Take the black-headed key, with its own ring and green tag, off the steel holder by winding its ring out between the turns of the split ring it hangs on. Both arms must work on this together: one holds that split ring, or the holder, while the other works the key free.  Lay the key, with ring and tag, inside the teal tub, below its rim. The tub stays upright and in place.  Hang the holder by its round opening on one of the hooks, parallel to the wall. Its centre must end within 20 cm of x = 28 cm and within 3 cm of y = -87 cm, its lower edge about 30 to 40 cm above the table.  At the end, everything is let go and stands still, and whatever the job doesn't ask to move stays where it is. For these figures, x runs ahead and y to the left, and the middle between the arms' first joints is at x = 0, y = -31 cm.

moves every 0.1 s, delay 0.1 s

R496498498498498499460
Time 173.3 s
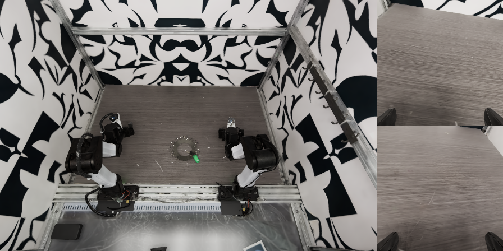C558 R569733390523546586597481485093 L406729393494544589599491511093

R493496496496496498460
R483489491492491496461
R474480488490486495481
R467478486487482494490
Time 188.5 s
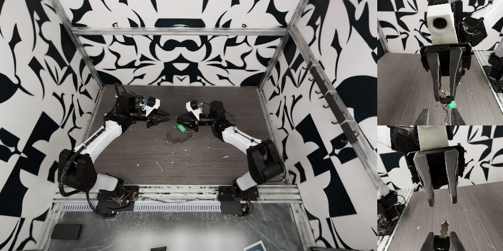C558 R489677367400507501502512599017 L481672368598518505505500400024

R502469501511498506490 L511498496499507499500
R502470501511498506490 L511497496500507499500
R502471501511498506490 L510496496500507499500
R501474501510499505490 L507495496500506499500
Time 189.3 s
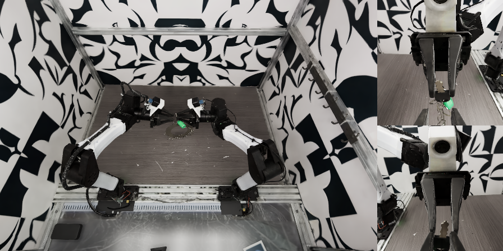C558 R489669367400502499499503600017 L484673368598519500500499400024

R501498500 L502495496500504499500
R501498500 L502496496499503499500
R501498499 L501499497
R500498499 L501500498
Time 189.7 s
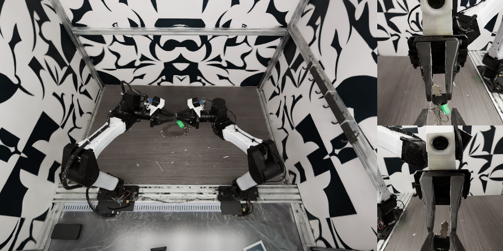C558 R489669367400501499499502600017 L485672367598518498498500400024

hold
hold
R500502501
R500502500
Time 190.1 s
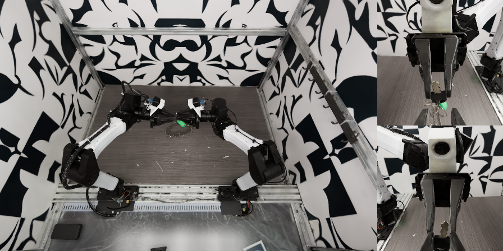C558 R490668367400501499499501600017 L485672367598518497497499400024

R499502500
R499502500
R500502501
R500502500
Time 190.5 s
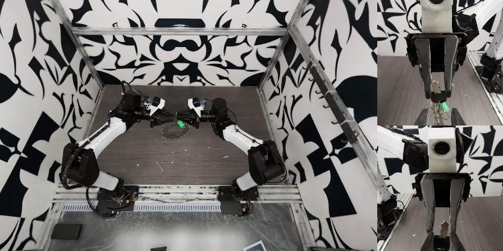C558 R490668367400501499499501600017 L485672367598518497497499400024

R500502500
hold
hold
hold
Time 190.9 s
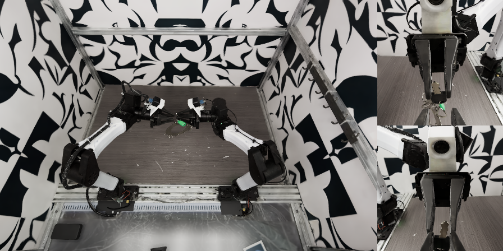C558 R490668367400501499499502600017 L485672367598518497497499400024

hold
hold
hold
hold
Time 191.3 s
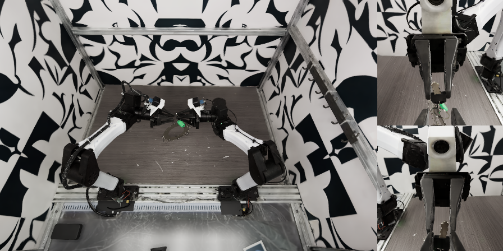C558 R490669367400501500500502600017 L485672367598518497497498400024

hold
hold
hold
hold
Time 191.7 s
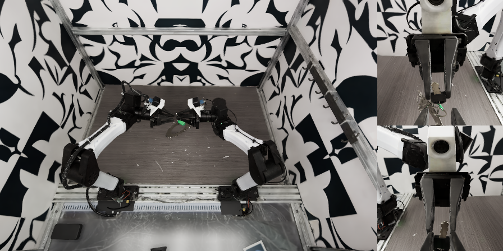C558 R490669367400501500500502600017 L485672367598518497497498400024

hold
hold
hold
hold
